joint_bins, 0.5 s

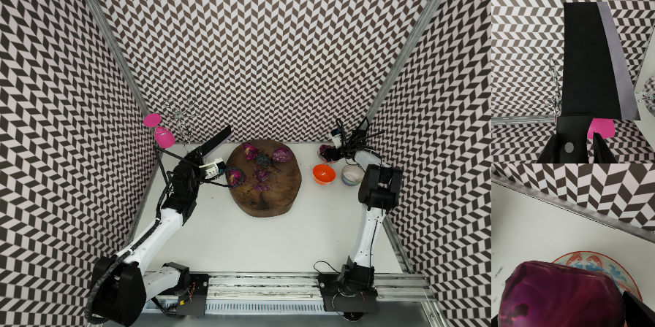R joints -14 134 107 -22 -29 -28, 598 -367 88, 66 33 -68, 43 -90 -1, 83. L joints -16 66 42 21 -16 89, 397 248 302, 100 3 -8, -8 -2 -100, 31. Camera -112 46 882, 62 2 -78, 1 -100 -2

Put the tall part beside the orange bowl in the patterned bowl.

128 128 123 134 128 128 195 128 127 127 128 127 128 0
